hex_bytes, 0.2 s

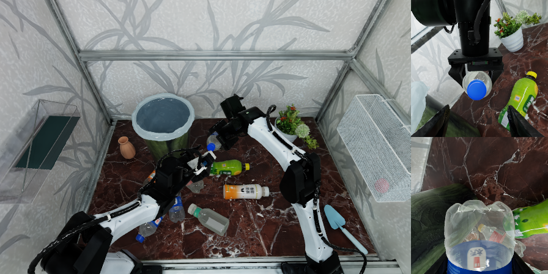R 39 713 572, -50 83 24, 62 54 -57, 60. L -4 656 460, 58 17 80, 61 56 -56, 67. Camera 886, 0 77 64, 100 0 0

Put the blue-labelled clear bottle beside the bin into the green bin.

806808800800800800CA97F28008F8800800800445
